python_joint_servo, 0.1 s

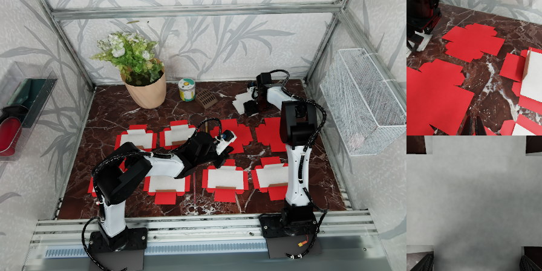R joints 0 135 103 -37 -5 -11, 534 -284 16, 37 8 -93, 22 -97 1, 79. L joints -52 111 55 30 11 6, 285 -126 100, 38 -81 -45, -91 -42 0, 2. Camera -154 3 903, 54 -3 -84, -8 -100 -2
right.servo_j([0.001, 2.352, 1.804, -0.644, -0.086, -0.191])
right.gripper.move(0.079)
left.servo_j([-0.914, 1.936, 0.959, 0.528, 0.185, 0.109])
left.gripper.move(0.002)

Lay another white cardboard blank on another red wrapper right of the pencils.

right.servo_j([-0.002, 2.300, 1.860, -0.746, -0.093, -0.192])
right.gripper.move(0.075)
